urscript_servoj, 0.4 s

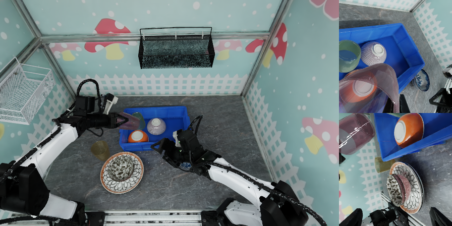R joints 39 68 39 -4 -22 71, 236 -29 175, 35 78 -52, -13 -51 -85, 87. L joints -9 85 67 -26 43 -9, 369 131 232, 41 -75 -51, -47 -66 58, 4. Camera -127 -69 884, 64 0 -77, -1 -100 0
servoj([0.6830, 1.1939, 0.6835, -0.0772, -0.3853, 1.2398]) # right
rq_move(16) # right
servoj([-0.1652, 1.4871, 1.1776, -0.4502, 0.7508, -0.1645]) # left
rq_move(243) # left

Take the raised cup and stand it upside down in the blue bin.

servoj([0.5934, 1.0679, 0.5112, 0.2293, -0.4661, 1.3492]) # right
rq_move(14) # right
servoj([-0.2615, 1.3608, 0.9526, 0.0623, 0.8631, -0.5047]) # left
rq_move(255) # left
